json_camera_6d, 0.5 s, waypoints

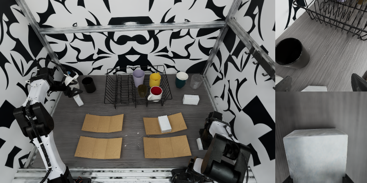R 386 294 824, 20 61 76, -1 78 -62, 57. L -380 -28 928, 62 3 78, 57 67 -48, 82. Camera 868, -3 -62 -78
{"right": {"position": [0.386, 0.294, 0.824], "rotation": [0.979, -0.121, -0.162, -0.006, 0.782, -0.624], "gripper": 0.057}, "left": {"position": [-0.380, -0.028, 0.928], "rotation": [0.534, -0.744, -0.402, 0.571, 0.668, -0.478], "gripper": 0.082}}

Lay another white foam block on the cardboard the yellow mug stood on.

{"right": {"position": [0.386, 0.295, 0.824], "rotation": [0.980, -0.117, -0.161, -0.009, 0.782, -0.623], "gripper": 0.052}, "left": {"position": [-0.441, 0.005, 0.944], "rotation": [0.534, -0.749, -0.392, 0.527, 0.658, -0.539], "gripper": 0.082}}
